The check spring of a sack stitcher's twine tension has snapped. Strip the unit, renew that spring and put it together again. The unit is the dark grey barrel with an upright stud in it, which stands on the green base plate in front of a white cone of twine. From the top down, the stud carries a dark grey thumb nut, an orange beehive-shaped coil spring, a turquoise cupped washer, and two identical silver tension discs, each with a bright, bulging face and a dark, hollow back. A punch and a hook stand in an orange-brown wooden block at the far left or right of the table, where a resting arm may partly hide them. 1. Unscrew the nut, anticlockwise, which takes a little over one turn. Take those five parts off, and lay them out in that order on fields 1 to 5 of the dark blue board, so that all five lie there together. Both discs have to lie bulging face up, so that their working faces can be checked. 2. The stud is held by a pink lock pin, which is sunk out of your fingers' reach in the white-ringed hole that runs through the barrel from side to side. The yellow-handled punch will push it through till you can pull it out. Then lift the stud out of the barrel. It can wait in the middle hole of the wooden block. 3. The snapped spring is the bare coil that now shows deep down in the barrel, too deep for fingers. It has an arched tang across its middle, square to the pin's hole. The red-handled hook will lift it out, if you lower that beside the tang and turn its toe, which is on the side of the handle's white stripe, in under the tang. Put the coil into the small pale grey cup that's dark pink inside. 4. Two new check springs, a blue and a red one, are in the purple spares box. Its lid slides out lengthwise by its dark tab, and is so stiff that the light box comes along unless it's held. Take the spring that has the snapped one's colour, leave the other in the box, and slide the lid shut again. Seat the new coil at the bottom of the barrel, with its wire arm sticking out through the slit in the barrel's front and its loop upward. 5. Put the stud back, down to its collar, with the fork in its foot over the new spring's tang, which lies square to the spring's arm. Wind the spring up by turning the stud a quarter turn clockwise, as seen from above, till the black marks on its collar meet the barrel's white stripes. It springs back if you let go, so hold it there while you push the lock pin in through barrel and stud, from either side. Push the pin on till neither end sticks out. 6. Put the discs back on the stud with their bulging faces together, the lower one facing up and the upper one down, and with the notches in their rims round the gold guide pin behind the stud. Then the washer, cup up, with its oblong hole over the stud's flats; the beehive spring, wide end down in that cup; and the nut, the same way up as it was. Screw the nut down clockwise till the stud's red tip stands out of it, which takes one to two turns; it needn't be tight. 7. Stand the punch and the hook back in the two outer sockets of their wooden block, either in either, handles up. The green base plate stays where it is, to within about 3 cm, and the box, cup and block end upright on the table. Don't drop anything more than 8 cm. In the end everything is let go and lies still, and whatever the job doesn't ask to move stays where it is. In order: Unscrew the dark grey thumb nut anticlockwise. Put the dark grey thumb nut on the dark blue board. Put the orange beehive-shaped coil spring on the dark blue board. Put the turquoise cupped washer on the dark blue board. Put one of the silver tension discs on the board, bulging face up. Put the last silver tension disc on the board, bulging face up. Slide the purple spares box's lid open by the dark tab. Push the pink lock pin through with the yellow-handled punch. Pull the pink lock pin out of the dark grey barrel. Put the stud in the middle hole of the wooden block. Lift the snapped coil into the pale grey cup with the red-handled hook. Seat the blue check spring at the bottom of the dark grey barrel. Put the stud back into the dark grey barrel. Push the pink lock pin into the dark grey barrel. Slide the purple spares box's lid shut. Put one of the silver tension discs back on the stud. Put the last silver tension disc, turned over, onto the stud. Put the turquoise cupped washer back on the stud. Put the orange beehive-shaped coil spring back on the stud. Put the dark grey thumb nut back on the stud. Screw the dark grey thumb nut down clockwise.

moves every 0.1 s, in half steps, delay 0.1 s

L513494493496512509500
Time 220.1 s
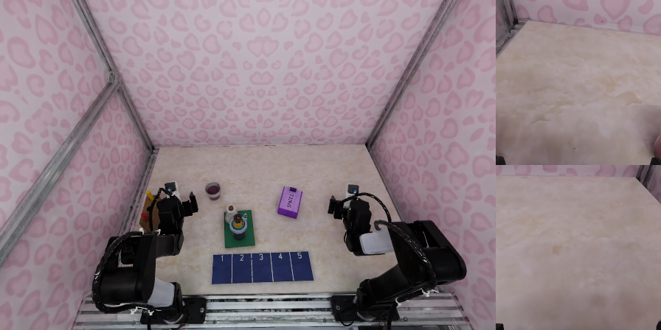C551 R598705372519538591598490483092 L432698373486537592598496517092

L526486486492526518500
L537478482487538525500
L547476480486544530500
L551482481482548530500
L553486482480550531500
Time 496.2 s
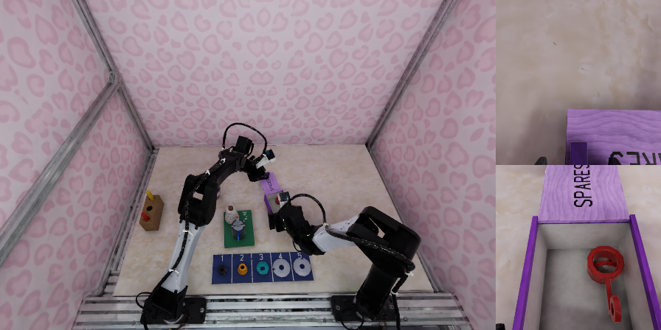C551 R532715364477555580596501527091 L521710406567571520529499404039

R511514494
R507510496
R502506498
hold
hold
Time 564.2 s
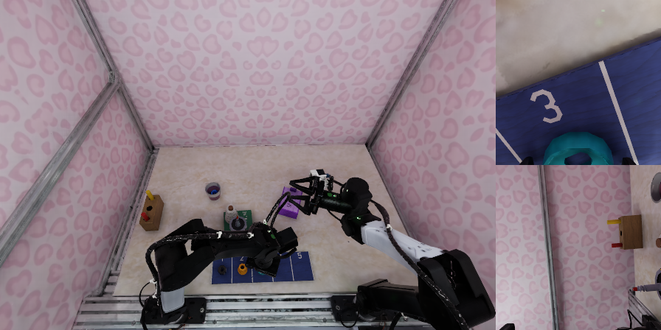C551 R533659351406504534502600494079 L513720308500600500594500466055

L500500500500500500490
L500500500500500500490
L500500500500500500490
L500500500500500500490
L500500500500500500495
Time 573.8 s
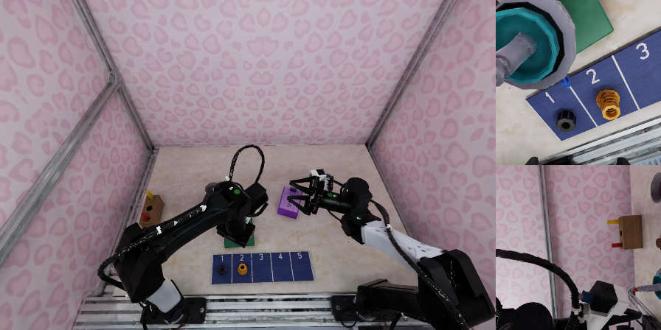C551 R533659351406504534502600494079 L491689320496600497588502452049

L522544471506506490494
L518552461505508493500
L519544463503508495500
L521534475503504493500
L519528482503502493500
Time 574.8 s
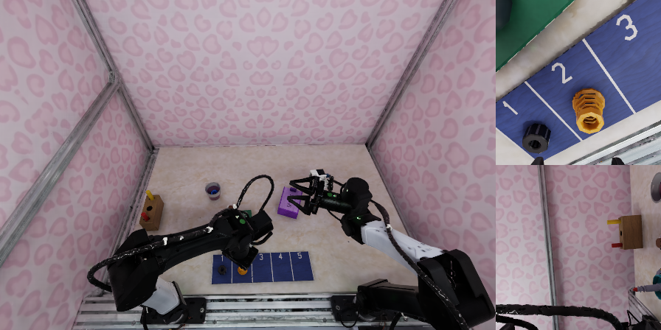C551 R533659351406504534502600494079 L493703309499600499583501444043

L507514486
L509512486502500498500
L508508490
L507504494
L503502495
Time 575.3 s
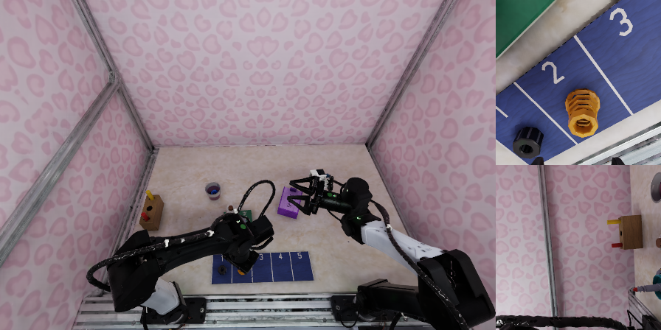C551 R533659351406504534502600494079 L494705308499600500582500443043

L503502495
L501502496
L501502496
hold
hold
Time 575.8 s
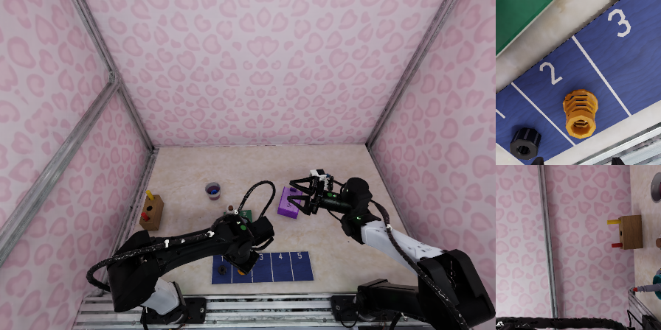C551 R533659351406504534502600494079 L494705307500600500582500443043

hold
hold
hold
L500500500500518500500
L500500500500534500500
L502500502500548500500
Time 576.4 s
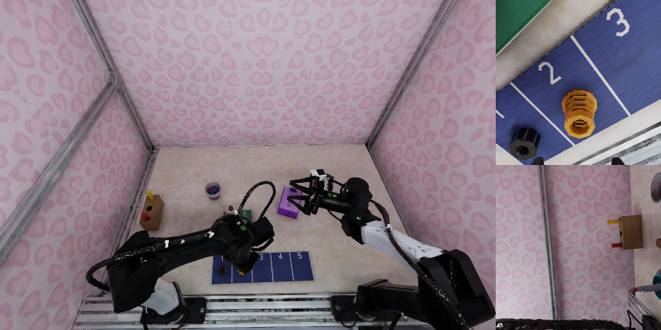C551 R533659351406504534502600494079 L494705307500600500580500440043

L502500502500556500500
L502500502500560500500
L502500502500562500500
L502500502500546500500
L502500502500530500500
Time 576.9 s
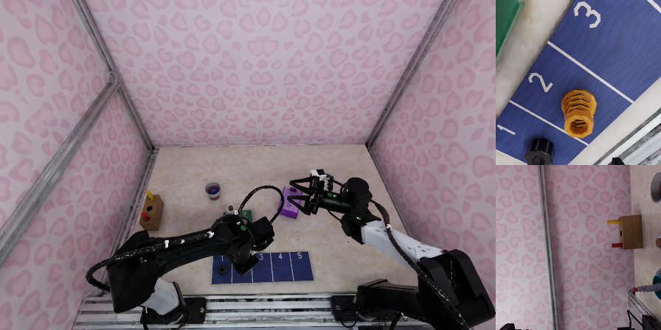C551 R533659351406504534502600494079 L494705307500600500557500418043

L502500502500516500500
L502500502498510500500
L502500502498508500500
hold
hold
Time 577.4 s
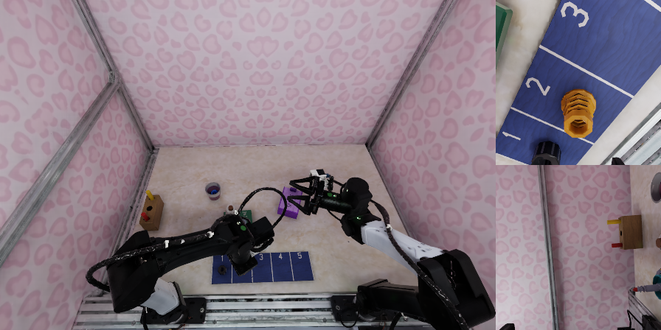C551 R533659351406504534502600494079 L494705307500600500552500415043

hold
hold
hold
hold
hold
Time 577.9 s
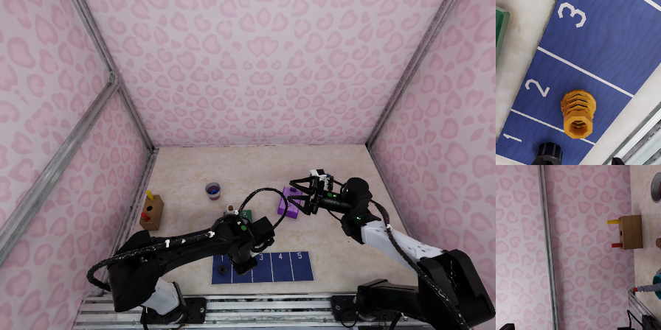C551 R533659351406504534502600494079 L495705307500600500550500414043

hold
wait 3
L502516502502498500500
L505530503502496498500
L507536503
L502540502
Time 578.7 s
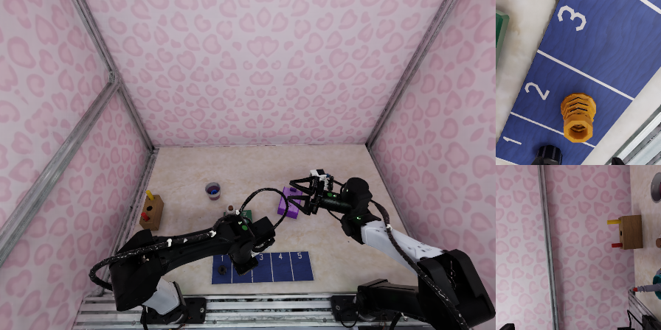C551 R533659351406504534502600494079 L495707308500600500550500414043

L502536502
L500532502
L498530500
L498524500
L496524499
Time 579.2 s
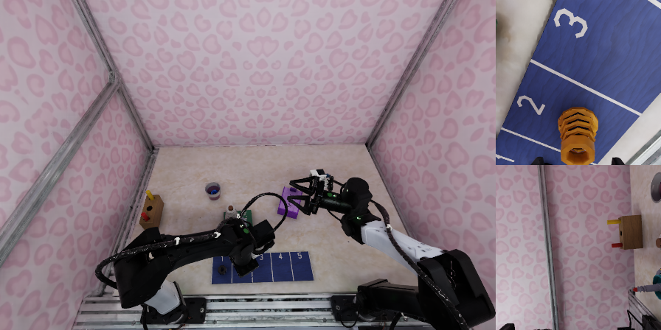C551 R533659351406504534502600494079 L495712308500600500551500414043

L495526497
L493528495500498502500
L493522495
L495516497
L496512499
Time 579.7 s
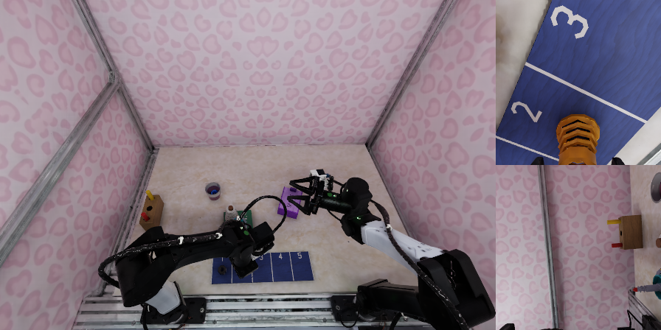C551 R533659351406504534502600494079 L495714308500600500551500414043

L494512499
L493512497
L493512497
L493510497
L498506498
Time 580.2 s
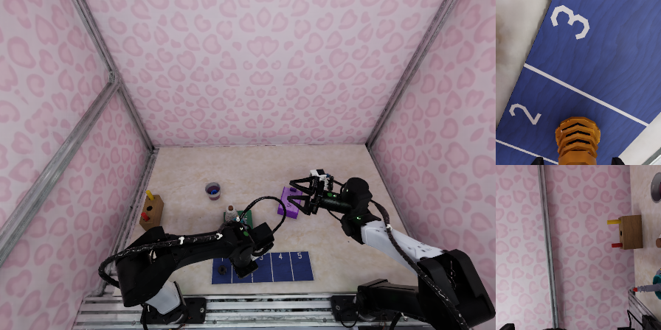C551 R533659351406504534502600494079 L495715307500600500551500414043

hold
hold
hold
hold
hold
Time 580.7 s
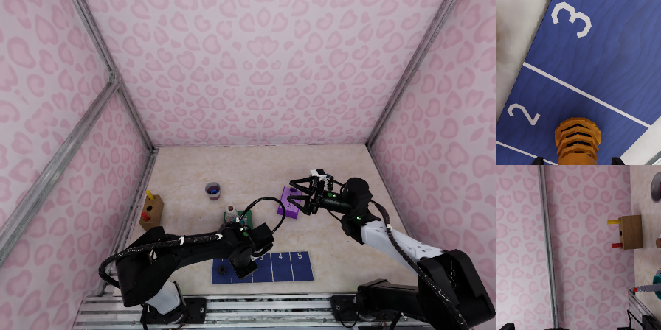C551 R533659351406504534502600494079 L495716307500600500552500415043

L498500500500500500495
L498500500500500500495
L500500500500500500492
L500498500500500500492
L500498500500500500492
L500498502500500500492
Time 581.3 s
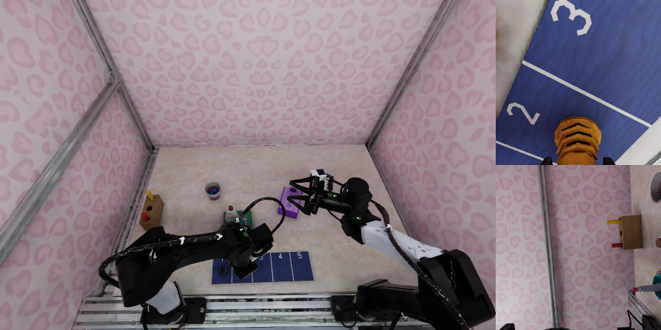C551 R533659351406504534502600494079 L494716307500600500552500415030

L500498502500500500492
L502498502500500500492
L502498502500500500492
L502498502500500500492
L502498502500500500495
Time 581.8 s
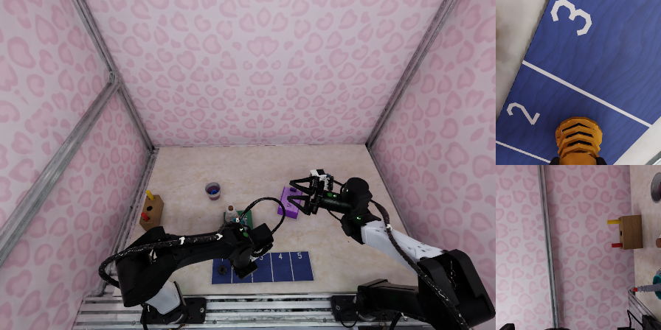C551 R533659351406504534502600494079 L494716307500600500552500415023

L502498502500500500506
L502486502
L500474500
L499450506
L496430509500498498500
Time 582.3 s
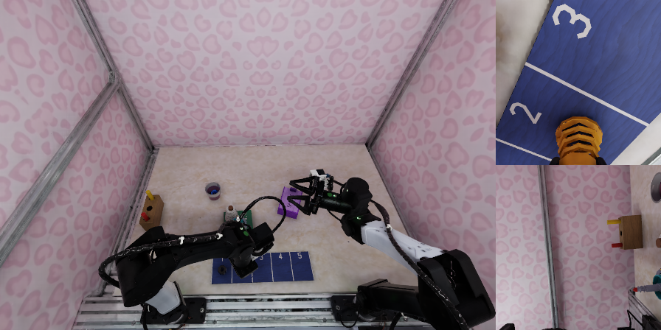C551 R533659351406504534502600494079 L495714308499600500552500415022

L491408523
L484396532502498498500
L477380546502498500500
L472372551502500502500
L468366558500502502500
